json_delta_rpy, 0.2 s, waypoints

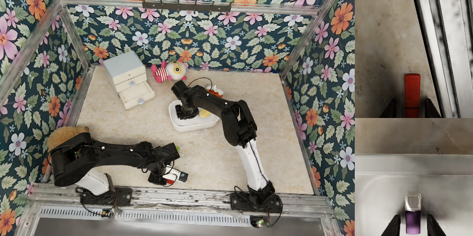R 406 -6 19, 23 7 -97, 27 -96 0, 30. L 79 72 17, -9 -25 -97, -96 27 2, 34. Camera -197 30 944, 54 0 -84, 4 -100 2

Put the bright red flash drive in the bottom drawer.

{"right": {"position": {"x": 0.2, "y": 0.1, "z": 0.2}, "rotation": {"roll": 0.1, "pitch": -0.1, "yaw": 0.0}}, "left": {"position": {"x": 2.1, "y": 3.6, "z": -3.6}, "rotation": {"roll": 0.9, "pitch": -0.8, "yaw": 0.4}, "grip": 0.36}}
